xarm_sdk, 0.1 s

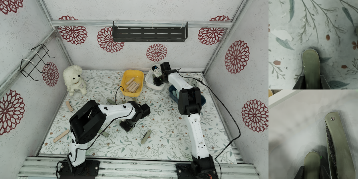R 608 -141 24, 47 30 -83, 54 -84 0, 24. L 241 78 15, 16 30 -94, 83 -56 -3, 22. Camera -102 6 792, 63 3 -77, 3 -100 -1
right.set_servo_cartesian([608.2, -141.0, 24.5, 180.0, -33.9, 32.6])
right.set_gripper_position(212)
left.set_servo_cartesian([241.0, 78.3, 15.0, -178.0, -19.7, 55.5])
left.set_gripper_position(195)

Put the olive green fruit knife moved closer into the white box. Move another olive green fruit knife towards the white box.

right.set_servo_cartesian([623.4, -125.3, 45.5, 180.0, -40.4, 35.1])
right.set_gripper_position(116)
left.set_servo_cartesian([248.4, 71.4, 14.2, -179.7, -20.3, 55.2])
left.set_gripper_position(104)
